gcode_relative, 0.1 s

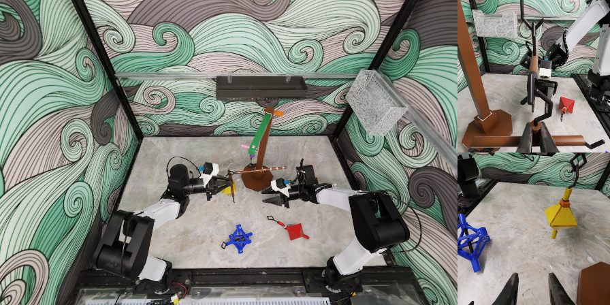R 282 -82 116, 1 95 -30, 100 1 8, 32. L 281 64 229, 13 -99 -1, -99 -13 0, 10. Camera -135 75 876, 65 -1 -76, -1 -100 1

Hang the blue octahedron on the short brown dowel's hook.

T1 G91 G1 X-12.0 Y0.5 Z5.5 A-2.2 B-0.1 C0.6 S32.4
T2 G91 G1 X0.0 Y0.0 Z0.0 A0.0 B0.0 C0.0 S0.0
